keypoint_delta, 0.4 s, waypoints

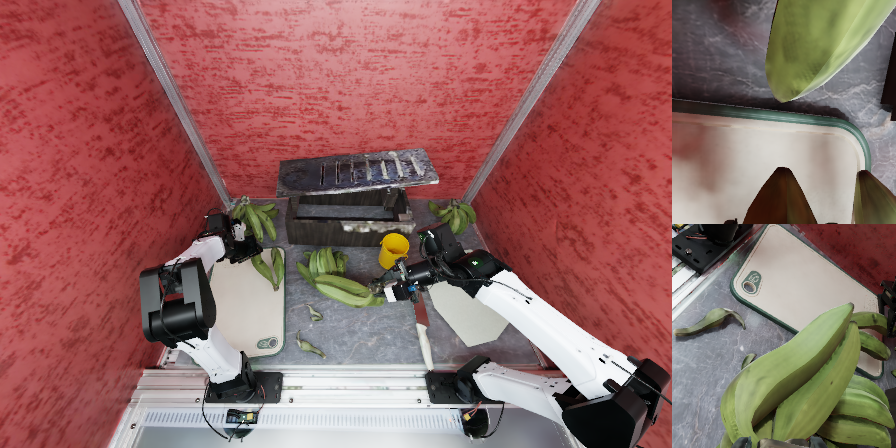R 107 544 238, -86 50 -8, -36 -48 80, 22. L -291 726 460, 26 85 46, 89 -40 22, 33. Camera 797, 1 77 63, 100 -1 0

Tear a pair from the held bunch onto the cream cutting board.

R499497499495491503502501485 L495520503476507506493495509
